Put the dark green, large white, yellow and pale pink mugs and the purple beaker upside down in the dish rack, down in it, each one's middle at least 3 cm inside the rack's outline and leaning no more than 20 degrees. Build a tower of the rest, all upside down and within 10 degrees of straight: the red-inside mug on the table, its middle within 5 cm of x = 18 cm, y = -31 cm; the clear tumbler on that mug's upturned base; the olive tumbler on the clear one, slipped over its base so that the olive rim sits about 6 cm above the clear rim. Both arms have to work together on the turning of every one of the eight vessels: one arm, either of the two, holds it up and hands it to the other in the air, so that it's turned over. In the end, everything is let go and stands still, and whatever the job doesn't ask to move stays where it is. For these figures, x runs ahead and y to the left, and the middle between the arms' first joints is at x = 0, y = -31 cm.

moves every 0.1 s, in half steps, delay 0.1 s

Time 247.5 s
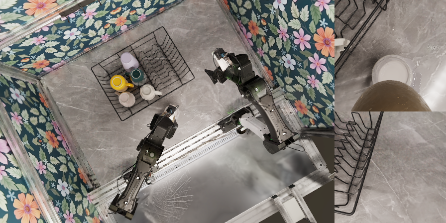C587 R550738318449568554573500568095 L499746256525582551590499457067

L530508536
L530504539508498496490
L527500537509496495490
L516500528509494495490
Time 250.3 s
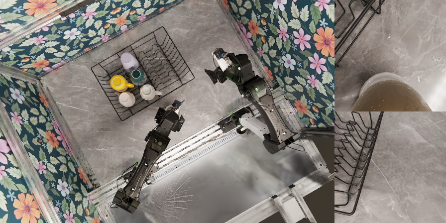C587 R550738318449568554573500568095 L506759263526581552590499457085

L495474493
L491452485
L489428478
L482408462
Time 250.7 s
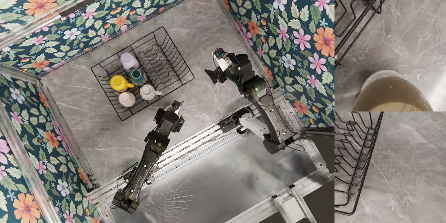C587 R550738318449568554573500568095 L505756262526581552590499457085

L474404446
L465416426495500503500
L457426412492500504500
L458450415491500505510
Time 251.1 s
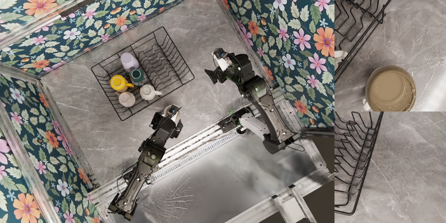C587 R550738318449568554573500568095 L502740256527578556590499457085

L460464425489500507510
L474486449489500507506
L487500472489500507500
L493506487491500505500
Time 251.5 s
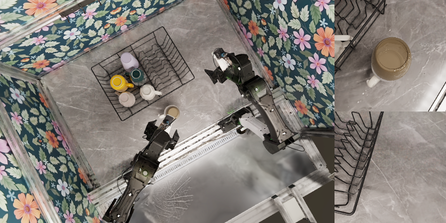C587 R550738318449568554573500568095 L497733246527579555590499457095

L498504493493500502500
hold
hold
hold
